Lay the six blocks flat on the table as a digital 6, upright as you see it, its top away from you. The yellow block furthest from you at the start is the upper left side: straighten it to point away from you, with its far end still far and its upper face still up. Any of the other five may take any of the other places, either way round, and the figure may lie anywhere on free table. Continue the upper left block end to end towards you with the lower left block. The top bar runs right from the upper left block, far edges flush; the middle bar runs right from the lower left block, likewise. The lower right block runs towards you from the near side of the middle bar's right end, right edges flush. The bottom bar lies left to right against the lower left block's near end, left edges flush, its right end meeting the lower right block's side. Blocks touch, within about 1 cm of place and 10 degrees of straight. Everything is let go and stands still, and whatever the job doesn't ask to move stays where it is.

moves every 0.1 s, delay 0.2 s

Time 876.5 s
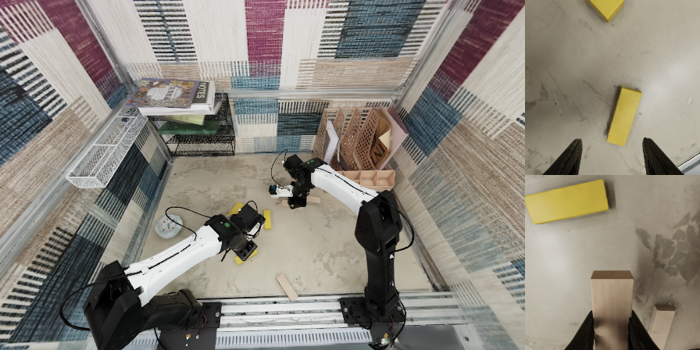C551 R530678354488599502512500599029 L482681314509598515566505425058

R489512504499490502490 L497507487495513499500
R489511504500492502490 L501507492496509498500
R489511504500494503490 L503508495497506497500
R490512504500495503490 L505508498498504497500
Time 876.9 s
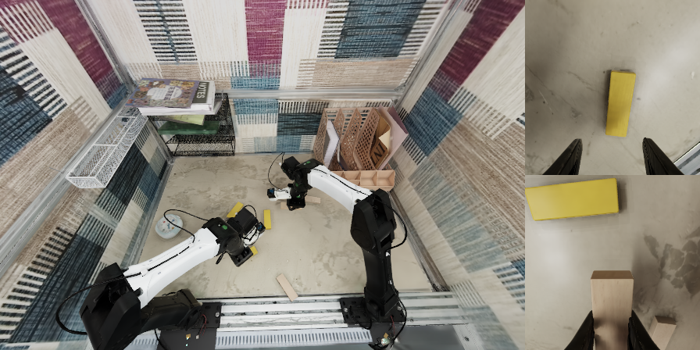C551 R529681354489599500504501600029 L479685310508599509555503417058

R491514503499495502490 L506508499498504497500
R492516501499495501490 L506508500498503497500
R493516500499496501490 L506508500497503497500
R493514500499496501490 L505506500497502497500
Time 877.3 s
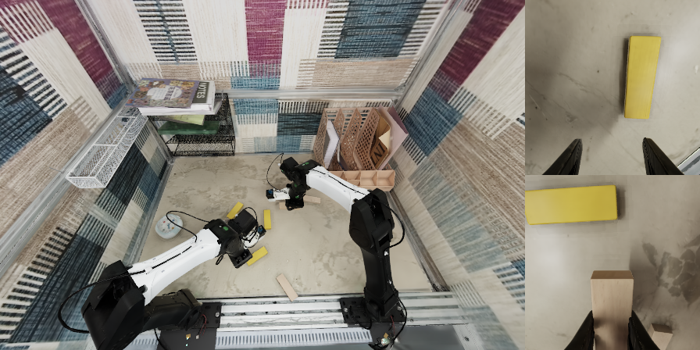C551 R527683355488599500502500600029 L479688310508599508552503414058

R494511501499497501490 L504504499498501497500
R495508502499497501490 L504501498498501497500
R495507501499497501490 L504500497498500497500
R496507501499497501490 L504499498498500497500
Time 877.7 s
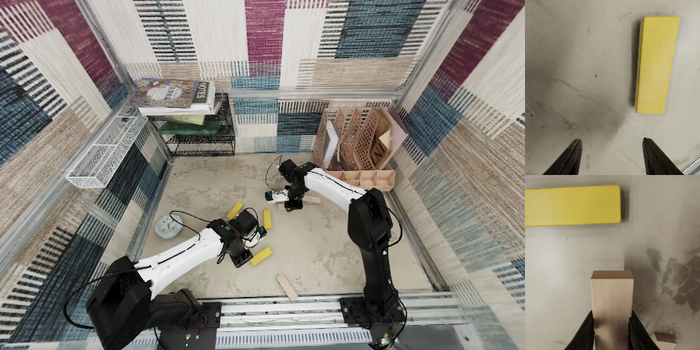C551 R526685355488599500500500600029 L480690310508599507550502413058

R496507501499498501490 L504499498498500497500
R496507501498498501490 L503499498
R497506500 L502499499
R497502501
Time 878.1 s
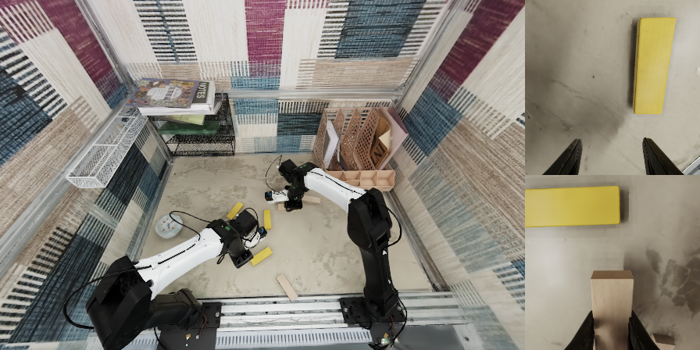C551 R526686355488599500499500600029 L480690310510599506550500413058

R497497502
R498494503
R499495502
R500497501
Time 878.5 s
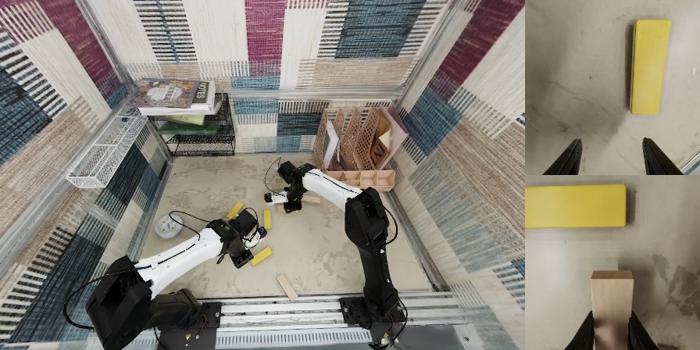C551 R526688355487599498498502600029 L481690310511599505550499413058

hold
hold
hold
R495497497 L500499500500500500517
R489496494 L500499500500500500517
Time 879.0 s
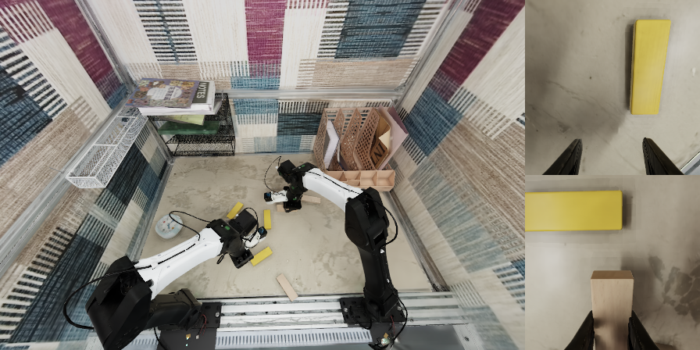C551 R525687355487599498498501600029 L481690310511599505550499413058

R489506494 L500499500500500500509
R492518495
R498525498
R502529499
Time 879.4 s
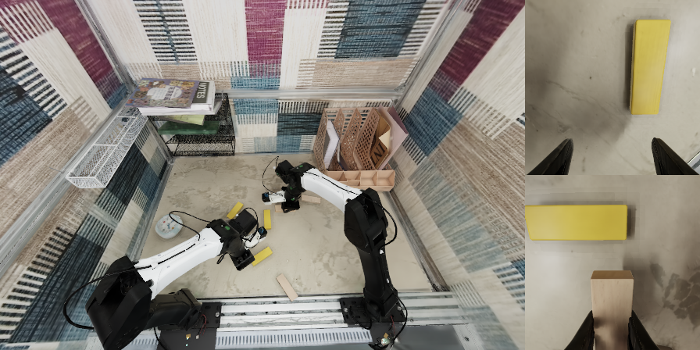C551 R522686354486599499496500600029 L481690310511599505550499413074

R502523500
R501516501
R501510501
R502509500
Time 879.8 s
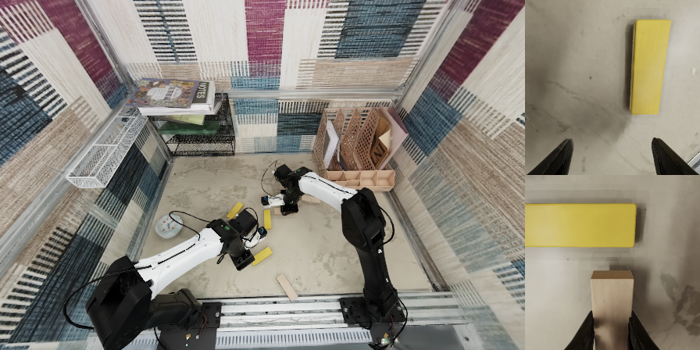C551 R522692354486599499496501600029 L481690310511599505550499413074

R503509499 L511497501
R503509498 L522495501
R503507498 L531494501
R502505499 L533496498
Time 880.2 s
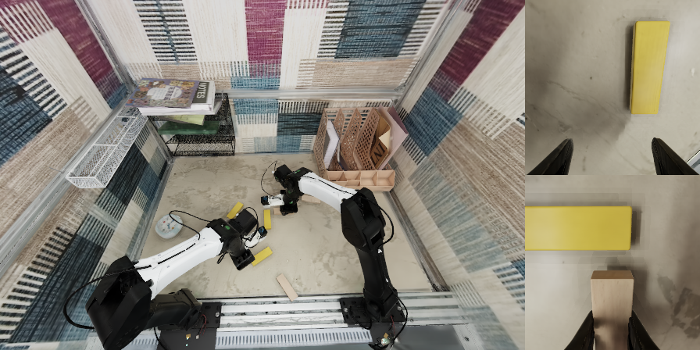C551 R522693354486599499497501600029 L483689311512599506550499413074

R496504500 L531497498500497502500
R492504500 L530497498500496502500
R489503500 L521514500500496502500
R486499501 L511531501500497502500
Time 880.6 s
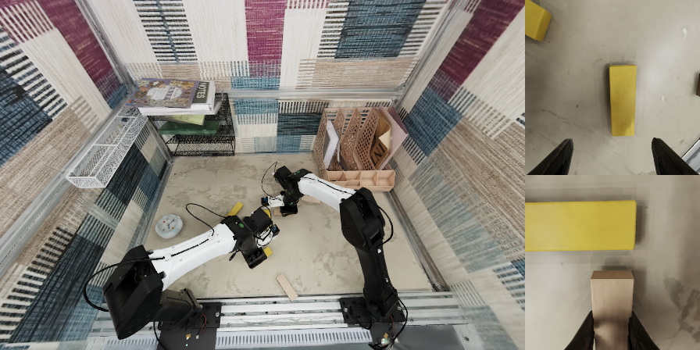C551 R522695354487599498499502600029 L495686310513599505548498412074

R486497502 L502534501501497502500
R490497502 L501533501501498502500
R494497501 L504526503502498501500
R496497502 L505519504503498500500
